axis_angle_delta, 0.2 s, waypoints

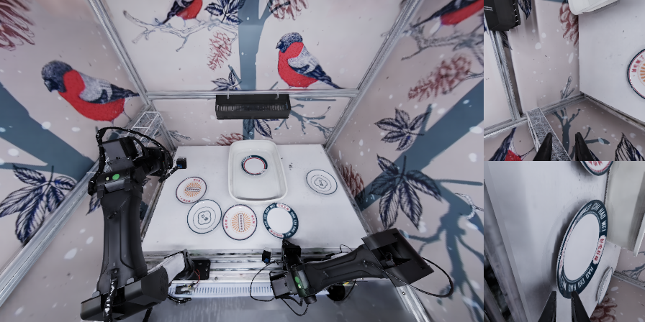R 88 -128 50, 76 2 -65, 65 -3 76, 16. L 344 353 361, 84 -12 -52, -52 6 -85, 22. Camera -50 61 794, 64 0 -77, -1 -100 -1

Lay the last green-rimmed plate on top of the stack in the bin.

right position: -0.1 -0.6 0.0; rotation: -0.98 -0.02 0.21 2.8; gripper: 1.5
left position: 0.1 -0.1 0.1; rotation: 0.93 -0.13 -0.33 0.8; gripper: 2.3
